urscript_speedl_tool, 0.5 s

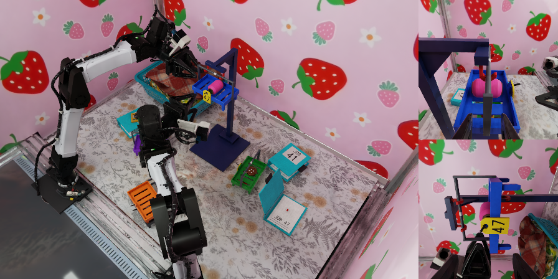R -55 680 725, 62 0 78, -1 100 0, 59. L -47 664 857, 77 11 -62, -63 -1 -78, 31. Camera 1025, -1 76 65, 100 1 0

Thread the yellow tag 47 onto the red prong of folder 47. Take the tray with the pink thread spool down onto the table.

speedl(in_tool([0.000, -0.002, 0.013, 0.01, 0.01, 0.02]), a=5) # right
rq_move(95) # right
speedl(in_tool([0.000, 0.000, 0.000, 0.00, 0.00, 0.00]), a=5) # left
rq_move(176) # left
